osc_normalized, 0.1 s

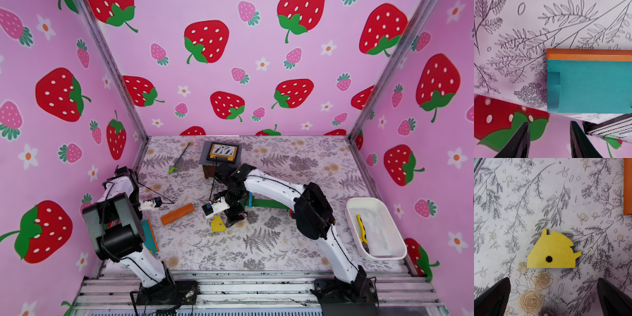R 255 118 70, -21 38 -90, 87 49 0, 92. L 243 489 59, -16 31 -94, -87 -49 -1, 41. Camera -122 61 885, 64 0 -77, -1 -100 -1

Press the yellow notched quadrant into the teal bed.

[-0.003, 0.002, -0.012, 0.000, 0.000, 0.000, -0.99, -0.001, -0.001, -0.011, 0.000, 0.000, 0.000, 0.14]
